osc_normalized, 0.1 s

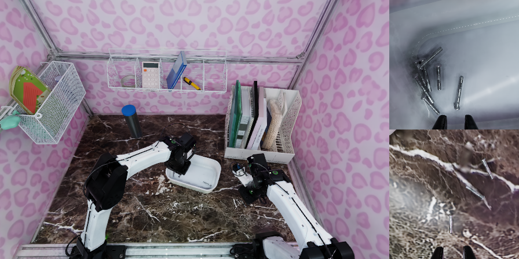R 201 -268 93, 20 9 -98, 50 -86 3, 18. L 333 10 56, 17 -7 -98, -48 -87 -2, 18. Camera -107 -46 876, 64 -1 -77, -1 -100 1

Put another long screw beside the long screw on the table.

[0.000, 0.000, 0.000, 0.000, 0.000, 0.000, 0.59, 0.006, -0.013, -0.028, -0.012, -0.001, -0.038, 0.60]
